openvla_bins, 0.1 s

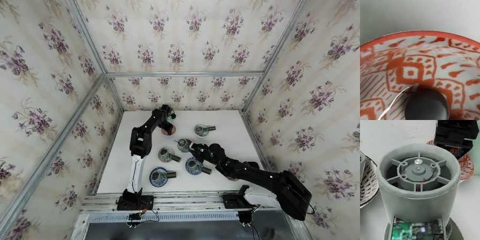R 76 177 802, -71 -22 67, 50 -83 26, 36. L -98 78 1029, 14 49 86, 79 47 -40, 48. Camera 896, 1 -65 -76

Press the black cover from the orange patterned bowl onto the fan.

128 128 128 128 128 128 0 128 129 130 128 128 128 134
